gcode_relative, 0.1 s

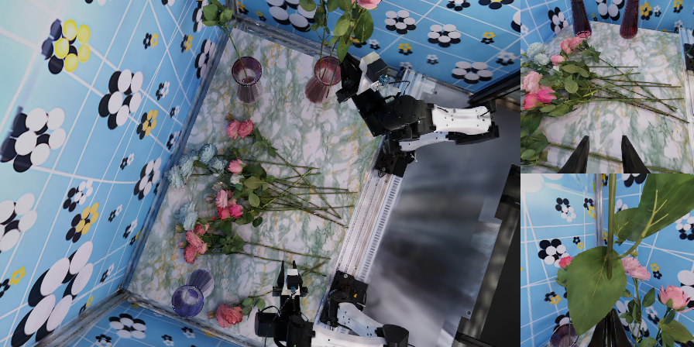R 343 -313 524, 78 -63 7, -63 -78 0, 3. L 245 215 220, 30 -83 -47, -94 -34 0, 29. Camera 405 40 1210, 2 -6 -100, -93 -36 0

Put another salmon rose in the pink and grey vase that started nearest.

T1 G91 G1 X1.7 Y-12.9 Z-0.6 A-0.1 B0.1 C0.2 S0.0
T2 G91 G1 X0.0 Y0.0 Z0.0 A0.0 B0.0 C0.0 S30.0
